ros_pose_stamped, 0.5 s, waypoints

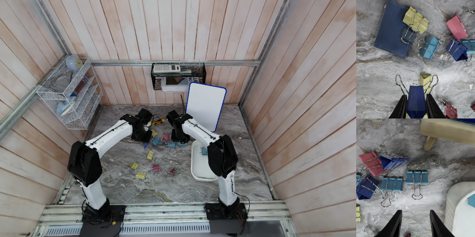R 363 -85 99, 20 -1 -98, -11 -99 -1, 43. L 355 125 118, 21 -5 -98, -22 -98 0, 25. Camera -115 -60 895, 63 -1 -78, -2 -100 0
right_pose: {position: {x: 0.3628, y: -0.0846, z: 0.0986}, orientation: {x: 0.993, y: -0.057, z: 0.101, w: 0.000}}
right_gripper: {position: 0.0435}
left_pose: {position: {x: 0.3554, y: 0.1245, z: 0.1185}, orientation: {x: 0.988, y: -0.109, z: 0.108, w: 0.012}}
left_gripper: {position: 0.0251}

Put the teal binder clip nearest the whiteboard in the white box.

right_pose: {position: {x: 0.3690, y: -0.0855, z: 0.0948}, orientation: {x: 0.991, y: -0.064, z: 0.114, w: 0.010}}
right_gripper: {position: 0.0444}
left_pose: {position: {x: 0.3532, y: 0.1281, z: 0.1274}, orientation: {x: 0.988, y: -0.105, z: 0.115, w: 0.013}}
left_gripper: {position: 0.0000}
